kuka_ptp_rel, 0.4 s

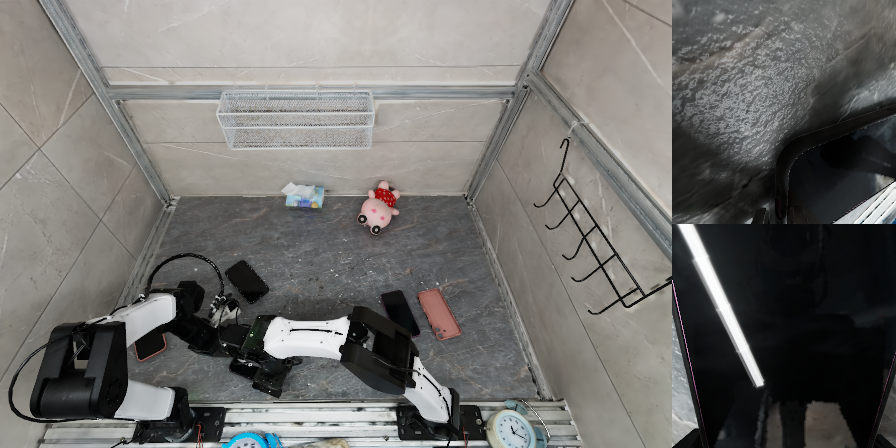R joints 75 123 91 -60 0 3, 109 79 20, -1 -2 -100, 94 -33 0, 74. L joints 0 83 36 -53 31 21, 159 220 23, -17 -52 -84, -26 -80 55, 12. Camera -117 -57 888, 64 -1 -77, -1 -100 0

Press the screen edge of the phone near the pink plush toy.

R: PTP_REL {A1 0.00, A2 -0.07, A3 0.21, A4 -0.12, A5 0.07, A6 0.00}
R: GRIP(85.1)
L: GRIP(11.1)
